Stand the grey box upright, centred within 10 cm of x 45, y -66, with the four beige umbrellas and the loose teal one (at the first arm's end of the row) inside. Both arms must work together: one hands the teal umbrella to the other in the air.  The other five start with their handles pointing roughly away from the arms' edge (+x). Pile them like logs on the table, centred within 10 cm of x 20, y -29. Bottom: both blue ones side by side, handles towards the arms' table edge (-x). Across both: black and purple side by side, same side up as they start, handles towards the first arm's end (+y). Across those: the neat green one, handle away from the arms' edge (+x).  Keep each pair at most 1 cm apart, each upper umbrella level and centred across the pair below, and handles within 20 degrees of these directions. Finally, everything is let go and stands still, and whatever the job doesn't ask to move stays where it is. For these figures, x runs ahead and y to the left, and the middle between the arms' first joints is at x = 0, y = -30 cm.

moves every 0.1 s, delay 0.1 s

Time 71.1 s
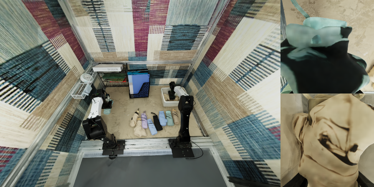C551 R599715407513598517503517401070 L421687352500598519600499504046

R498417495512499499500
R497419492512498499500
R496416488512497498500
R486417479510493497500
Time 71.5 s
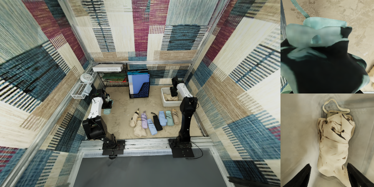C551 R599695407513596526503526403070 L421687352500598519600499504046

R476419473508490496500
R468437467504486495500
R466455463501485495500
R468469461498485494500
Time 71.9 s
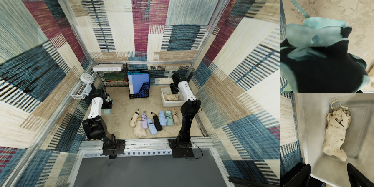C551 R591677401511594533512532406070 L421687352500598519600499504046

R471481461497485494500
R471486462497485494500
R471489462497484494500
R480486472499488495500
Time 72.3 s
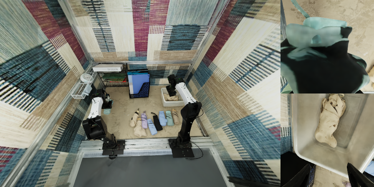C551 R579675391510595529527525407070 L421687352500598519600499504046

R480485473500488495500
R478487471500488495500
R474489465499486495500
R478487471500488496500
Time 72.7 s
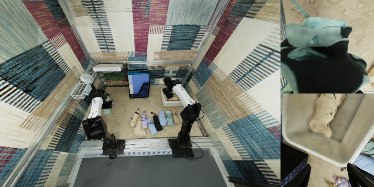C551 R571677383509596525539520410070 L421687352500598519600499504046

R480487472500488497500
R480489471500487497500
R476491467499486496500
R479489473500488497500
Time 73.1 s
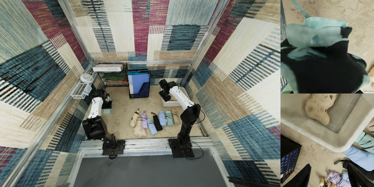C551 R561678375508597523551516415070 L421687352500598519600499504046

R479489473500488497500
R480492471499487497500
R477494466498486497500
R482492471500488498500
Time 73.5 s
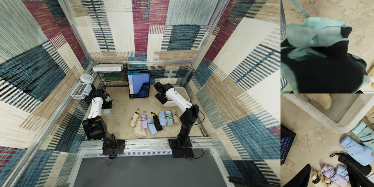C551 R552679368507598520562511422070 L421687352500598519600499504046

R482492472500488498500
R481493471499488499500
R476495468498486499500
R481495472499488499500
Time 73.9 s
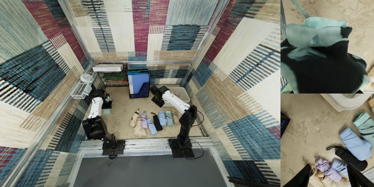C551 R543682360507598517571507430070 L421687352500598519600499504046

R480497472498487499500
R479499471497487499500
R475501468496485499500
R480501472496488499500
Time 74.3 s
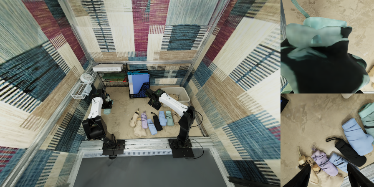C551 R535683352506599516580505440070 L421687352500598519600499504046

R480505472496488499500
R479508471495487498500
R474510468494485498500
R478508473495487498500
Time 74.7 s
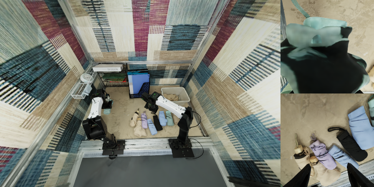C551 R526685344504599513587503450070 L421687352500598519600499504046

R478506474495487499500
R476504475496487500500
R471503472496485500500
R475501476497487501500
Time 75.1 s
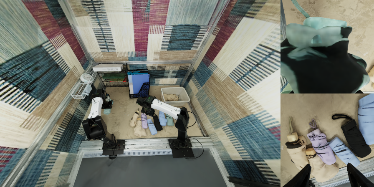C551 R518689336505600509592499461070 L421687352500598519600499504046

R475501475497487501500
R475501475496487501500
R470502473496486502500
R476502475496487501500
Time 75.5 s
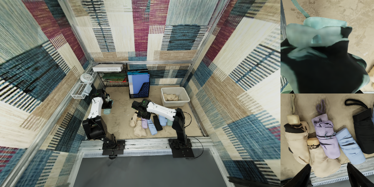C551 R509692329504600506596498473070 L421687352500598519600499504046

R480501477496488501500
R482499481497490501500
R483498483498490501500
R486498483498491501500
